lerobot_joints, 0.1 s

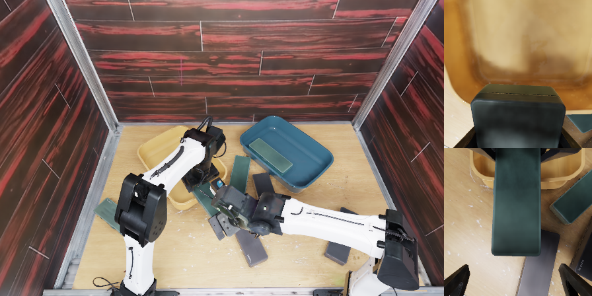R joints 66 96 79 -43 16 25, 211 55 164, 44 33 -84, 59 -81 -1, 94. L joints -29 113 99 -75 -9 -64, 345 150 121, 7 14 -99, 59 -81 -7, 69. Camera -123 70 896, 63 0 -78, -1 -100 0
{"right_j1.pos": 65.7, "right_j2.pos": 95.9, "right_j3.pos": 78.8, "right_j4.pos": -43.1, "right_j5.pos": 15.8, "right_j6.pos": 25.1, "right_grip.pos": 100, "left_j1.pos": -28.6, "left_j2.pos": 113.2, "left_j3.pos": 98.9, "left_j4.pos": -75.5, "left_j5.pos": -8.6, "left_j6.pos": -63.9, "left_grip.pos": 73}

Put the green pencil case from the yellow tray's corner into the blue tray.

{"right_j1.pos": 64.4, "right_j2.pos": 100.2, "right_j3.pos": 77.7, "right_j4.pos": -38.6, "right_j5.pos": 14.9, "right_j6.pos": 24.1, "right_grip.pos": 100, "left_j1.pos": -28.6, "left_j2.pos": 113.2, "left_j3.pos": 98.9, "left_j4.pos": -75.5, "left_j5.pos": -8.6, "left_j6.pos": -63.9, "left_grip.pos": 60}
